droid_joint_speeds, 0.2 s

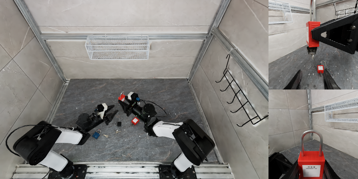R joints 38 90 36 62 -14 5, 330 3 259, 61 78 12, 79 -61 -7, 38. L joints -29 89 19 73 24 3, 303 57 198, 61 -79 4, -79 -61 -7, 40. Camera -120 -65 880, 65 0 -76, 0 -100 0

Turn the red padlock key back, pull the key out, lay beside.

[0.02, 0.02, 0.00, 0.07, 0.03, -0.01, 1.00, -0.04, 0.04, 0.07, -0.04, -0.06, 0.01, 0.58]
